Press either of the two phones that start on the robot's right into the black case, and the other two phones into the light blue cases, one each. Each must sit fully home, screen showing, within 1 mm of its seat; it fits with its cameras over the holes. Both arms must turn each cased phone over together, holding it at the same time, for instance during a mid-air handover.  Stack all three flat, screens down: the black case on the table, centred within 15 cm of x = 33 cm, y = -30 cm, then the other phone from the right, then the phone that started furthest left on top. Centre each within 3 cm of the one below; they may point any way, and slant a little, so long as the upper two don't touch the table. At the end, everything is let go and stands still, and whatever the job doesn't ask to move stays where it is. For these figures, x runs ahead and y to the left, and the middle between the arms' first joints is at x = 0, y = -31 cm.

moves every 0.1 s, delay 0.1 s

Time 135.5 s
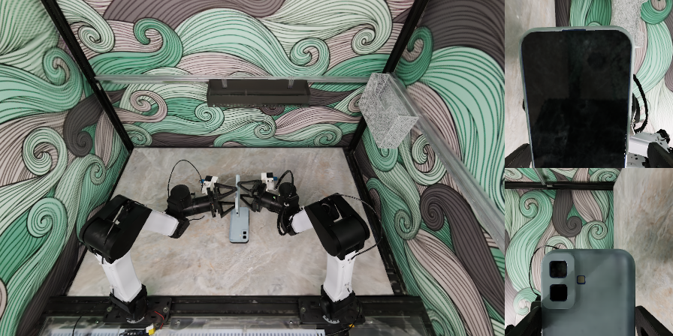C550 R491681379409504541505600500074 L491678370596501526500400503093

R500490500501500504490
R500490500501500504490
R500490500500500504490
R500490500501500504490
R500491500501500503490 L485499496
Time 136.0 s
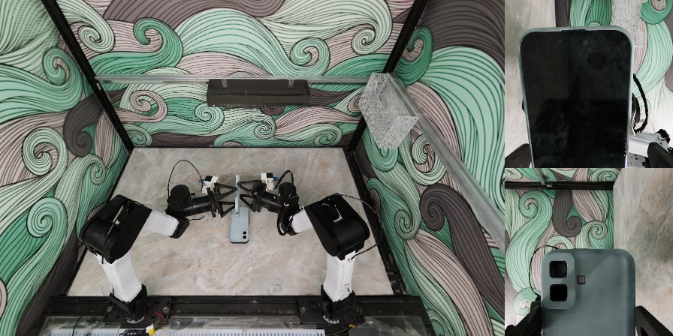C550 R491680379409503541503600499074 L491677371596500526500400502093

R500493500 L471501493
R500496500 L473500493
R510497500 L469492492
R520498500 L467487489504502499500
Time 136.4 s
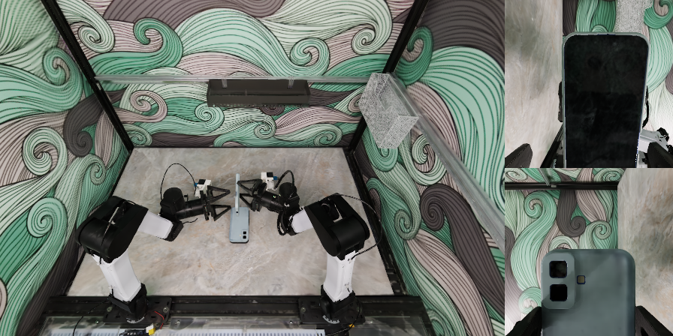C550 R491678379409501541501600500074 L483680369596502528500400505093

R519499500 L473489488503502499500
R512500497501500495490 L470490491503502499500
R501500492502498490490 L468490491502503500500
R497502490502498485490 L460491490502503500500
